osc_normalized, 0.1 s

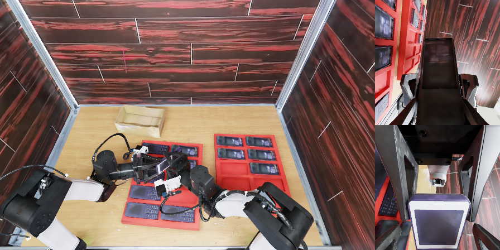R 294 0 160, 68 72 -15, 20 1 98, 89. L 276 35 165, 16 -99 -4, 20 -1 98, 53. Camera -109 -79 879, 63 1 -77, 0 -100 -1

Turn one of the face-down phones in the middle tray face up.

[0.000, 0.000, 0.000, 0.000, 0.000, 0.000, -0.12, 0.000, 0.000, -0.003, 0.000, 0.000, 0.000, 0.72]
